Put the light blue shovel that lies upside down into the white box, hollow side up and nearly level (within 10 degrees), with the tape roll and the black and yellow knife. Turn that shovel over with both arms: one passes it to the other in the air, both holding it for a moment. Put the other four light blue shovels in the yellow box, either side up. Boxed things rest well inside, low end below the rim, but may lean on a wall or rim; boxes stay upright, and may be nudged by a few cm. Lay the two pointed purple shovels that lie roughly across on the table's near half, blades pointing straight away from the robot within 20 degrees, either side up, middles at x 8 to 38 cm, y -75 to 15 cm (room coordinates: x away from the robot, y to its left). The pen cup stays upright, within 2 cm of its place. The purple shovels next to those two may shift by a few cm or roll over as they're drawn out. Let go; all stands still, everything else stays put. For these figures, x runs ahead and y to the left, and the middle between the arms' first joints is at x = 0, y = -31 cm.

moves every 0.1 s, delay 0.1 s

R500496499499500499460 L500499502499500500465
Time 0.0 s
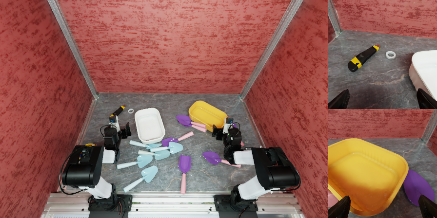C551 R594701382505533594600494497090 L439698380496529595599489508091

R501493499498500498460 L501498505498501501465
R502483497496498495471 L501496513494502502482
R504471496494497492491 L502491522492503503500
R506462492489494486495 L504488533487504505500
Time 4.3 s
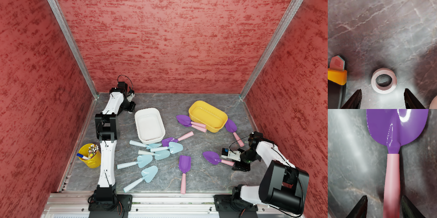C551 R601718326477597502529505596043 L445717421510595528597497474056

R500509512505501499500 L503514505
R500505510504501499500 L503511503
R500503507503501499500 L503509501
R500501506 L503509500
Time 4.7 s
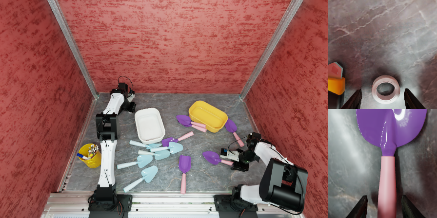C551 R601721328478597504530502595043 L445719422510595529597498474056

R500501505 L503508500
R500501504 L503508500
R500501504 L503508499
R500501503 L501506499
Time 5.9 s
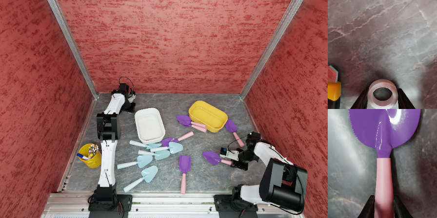C551 R601721329478597507531500595023 L445721423510595530596498473038

R500500500500500500478 L500502498499499500462
R500500500500500500478 L500502498499500500462
R500497500 L500498498
R500495500 L500494498
R500488500 L500482498500500500490
R500481500500502500490 L500470498501500500490
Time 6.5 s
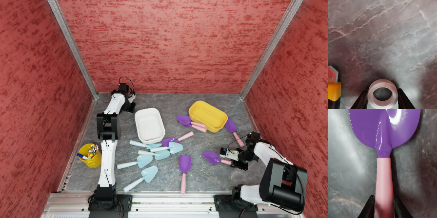C551 R601721329478597506530501595023 L445721423510595529596498474038

R501475500500507499490 L502450497504499499490
R501472502500512498490 L504434496506498499490
R501477499499520498490 L511420487506496498490
R501483497497527497490 L517402482508494497490
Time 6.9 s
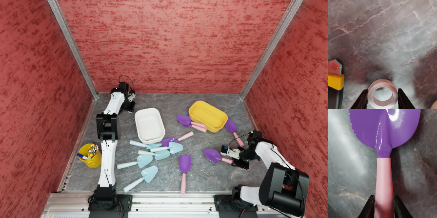C551 R601716329479597508537501593023 L446716421510595528597497475038

R502489495497534497490 L526397469506490496490
R503492496497538496490 L532403459503487496490
R503495495498542496490 L537424445497483496490
R503498494498543497490 L539444434492480497490
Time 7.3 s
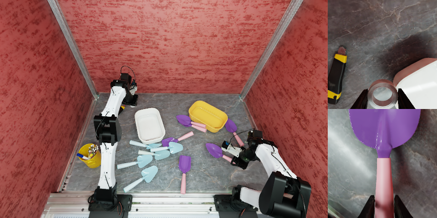C551 R600713328483598512563502578023 L456692414512594533598494481038

R505498495499544497490 L537469426487477498490
R506497498501545497490 L534482424486475500490
R506497499502544497490 L529498426485474503490
R506497500503542498490 L526507430485474506490
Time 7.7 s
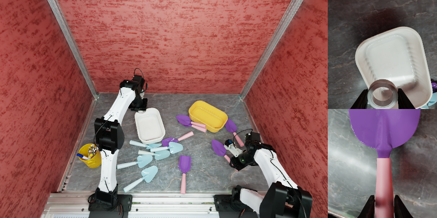C551 R599713325489598514588503547023 L472687393509598520600491498038

R508497502504537498490 L519516439486476508490
R508497504504532497490 L514522447487478510490
R508498505504523497490 L505522462490481510490
R508499506504516496490 L501520474493485509490
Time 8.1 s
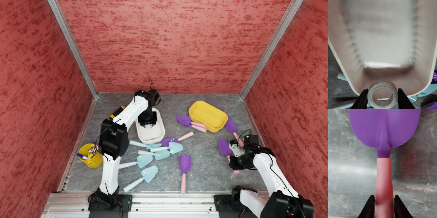C551 R599713323494598517599504515023 L482698373500600501599500517038

R508504506504510496490 L496522486497489507490
R508507507505506496490 L494528493498492505490
R508511508505504496490 L493534498499495504490
R508513510505502496490 L495536502501497503490
